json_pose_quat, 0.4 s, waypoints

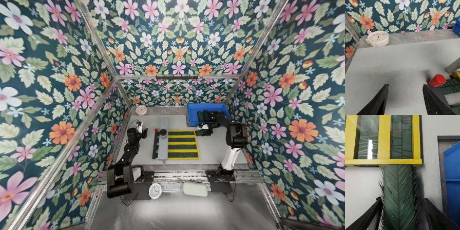R 358 -228 52, -2 52 -85, 100 1 -1, 64. L 346 316 134, 88 -15 -45, -16 -99 1, 55. Camera -119 63 898, 63 0 -77, -1 -100 0
{"right": {"position": [0.358, -0.228, 0.052], "rotation": [0.198, -0.678, -0.683, -0.187], "gripper": 0.064}, "left": {"position": [0.346, 0.316, 0.134], "rotation": [0.046, 0.848, -0.067, 0.524], "gripper": 0.055}}

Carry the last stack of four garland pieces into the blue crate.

{"right": {"position": [0.358, -0.232, 0.034], "rotation": [0.201, -0.679, -0.681, -0.185]}, "left": {"rotation": [0.047, 0.848, -0.068, 0.523], "gripper": 0.056}}
